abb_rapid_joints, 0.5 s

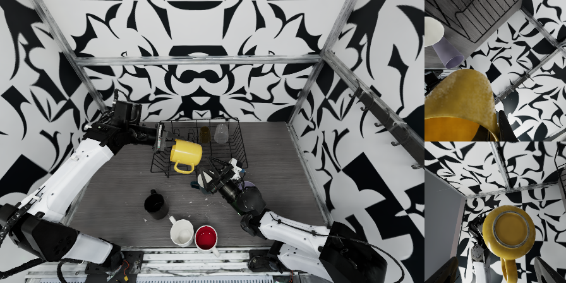R joints 48 69 21 63 4 100, 255 -43 287, 70 66 27, 5 33 -94, 87. L joints -19 90 92 -44 53 -99, 330 48 331, 16 -90 -41, 75 -16 65, 7. Camera -52 -56 802, 62 -1 -78, -1 -100 1
T_ROB_R: MoveAbsJ [48.0,68.7,20.7,63.3,4.2,100.1], vmax, fine, tool0;
T_ROB_R: g_MoveTo 86.6;
T_ROB_L: MoveAbsJ [-19.5,90.0,92.2,-43.7,52.8,-99.2], vmax, fine, tool0;
T_ROB_L: g_MoveTo 7.2;

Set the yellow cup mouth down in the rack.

T_ROB_R: MoveAbsJ [48.2,68.7,20.6,63.8,4.4,100.4], vmax, fine, tool0;
T_ROB_R: g_MoveTo 87.9;
T_ROB_L: MoveAbsJ [-19.4,88.8,92.9,-41.1,55.0,-99.3], vmax, fine, tool0;
T_ROB_L: g_MoveTo 0.0;
